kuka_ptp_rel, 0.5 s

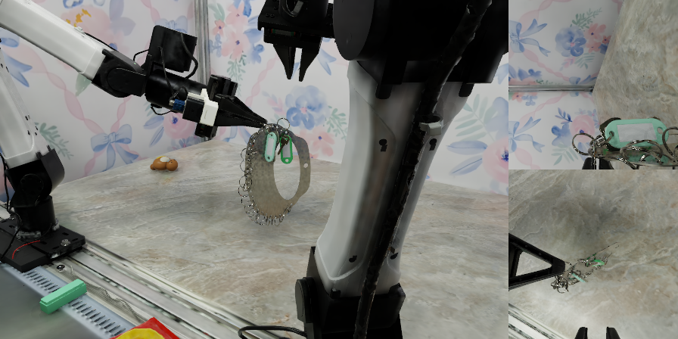R joints 45 72 92 -77 3 21, 207 -113 312, 43 34 -84, 42 -89 -15, 11. L joints -48 73 40 16 23 89, 228 -29 224, 32 -91 -27, -22 21 -95, 2. Camera -304 -423 361, 76 57 -31, 60 -80 -1

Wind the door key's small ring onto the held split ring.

R: PTP_REL {A1 -11.75, A2 -8.72, A3 -12.70, A4 7.41, A5 -2.11, A6 -18.20}
R: GRIP(10.6)
L: PTP_REL {A1 0.49, A2 4.22, A3 4.48, A4 -0.49, A5 -2.28, A6 -10.95}
L: GRIP(0.0)
